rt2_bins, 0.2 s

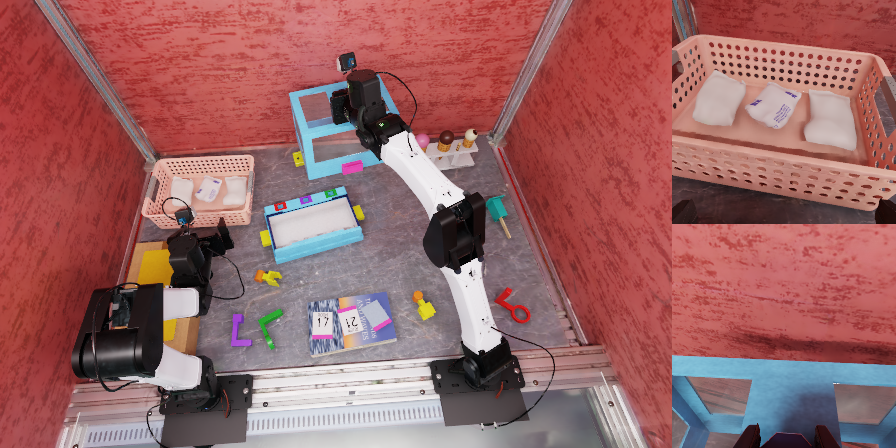R 623 -46 300, 92 25 -30, 26 -96 1, 26. L 385 331 106, 95 12 -29, 14 -99 5, 89. Camera -119 4 887, 53 -1 -85, -6 -100 -2

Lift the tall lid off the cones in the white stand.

0 130 142 114 127 128 128 255 128 128 128 128 128 128 0
